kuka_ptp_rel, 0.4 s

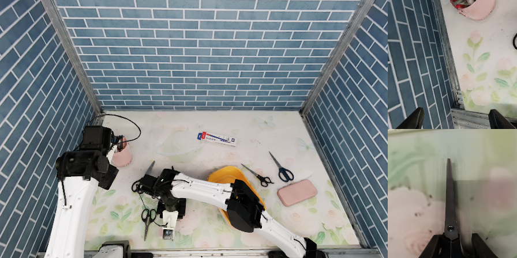R joints 68 147 132 -80 -7 -109, 157 138 15, -17 -4 -99, 6 100 -5, 33. L joints 2 64 77 -79 -24 26, 220 382 262, 36 42 -83, -22 -83 -51, 70. Camera -118 78 887, 64 -2 -77, -1 -100 2

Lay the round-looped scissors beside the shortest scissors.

R: PTP_REL {A1 -0.14, A2 -0.37, A3 -0.63, A4 0.36, A5 -0.14, A6 -0.40}
R: GRIP(31.7)
L: GRIP(71.1)
